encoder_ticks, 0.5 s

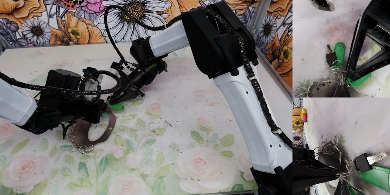R joints 28 139 100 -43 -58 2, 343 47 27, -34 78 -52, 34 -42 -84, 1. L joints -33 99 30 31 3 -8, 324 80 25, 63 -47 -61, -51 -85 13, 3. Camera -137 -39 512, 71 -3 -71, -6 -100 -2
2369,3632,3184,1555,1383,2066,1,1667,3172,2386,2406,2082,1958,3

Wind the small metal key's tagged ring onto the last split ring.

2365,3622,3177,1571,1382,2088,0,1668,3177,2374,2463,2083,1977,0
